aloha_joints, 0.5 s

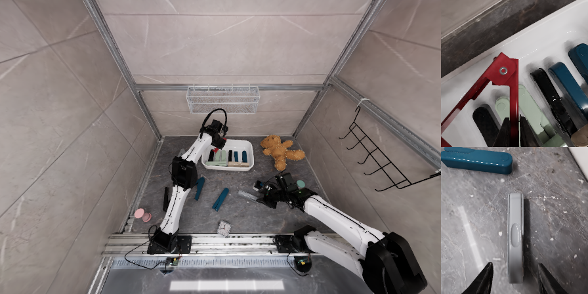R joints 21 64 29 -27 -25 -39, 206 -153 78, 25 55 -80, 91 -42 0, 47. L joints -22 144 140 -57 6 11, 546 60 117, 40 -28 -87, -57 -82 0, 8. Camera -47 65 801, 64 0 -76, -1 -100 0
[-0.383, 2.514, 2.438, -1.000, 0.110, 0.196, 0.09, 0.370, 1.111, 0.499, -0.465, -0.438, -0.673, 0.52]

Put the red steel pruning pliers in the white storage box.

[-0.384, 2.497, 2.384, -0.961, 0.107, 0.197, 0.00, 0.396, 1.147, 0.488, -0.406, -0.427, -0.646, 0.52]
